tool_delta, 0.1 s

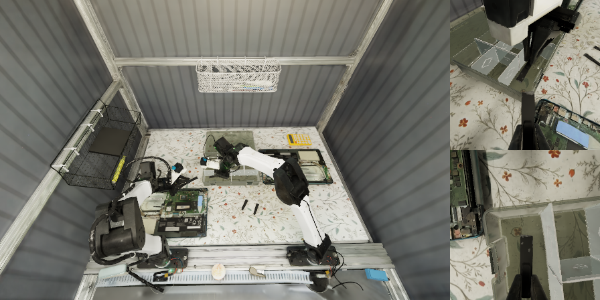R -54 806 493, -45 89 7, 11 -2 99, 9. L -187 760 432, 78 47 42, 48 -1 -88, 10. Camera 876, -1 78 63, 100 1 0

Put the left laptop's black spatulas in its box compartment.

R487496516504499501491 L499500502499500499490
